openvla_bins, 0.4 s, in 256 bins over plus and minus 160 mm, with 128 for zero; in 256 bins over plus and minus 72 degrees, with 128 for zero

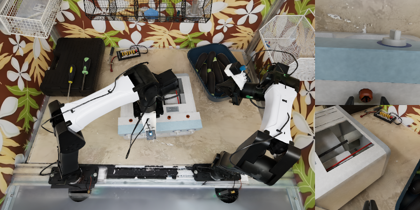R 243 -69 707, -73 -18 66, 55 -73 41, 0. L -32 45 702, 1 46 89, -99 12 -5, 27. Camera 834, 1 -48 -88

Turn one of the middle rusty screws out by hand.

128 128 128 128 128 128 0 129 128 128 128 128 128 76
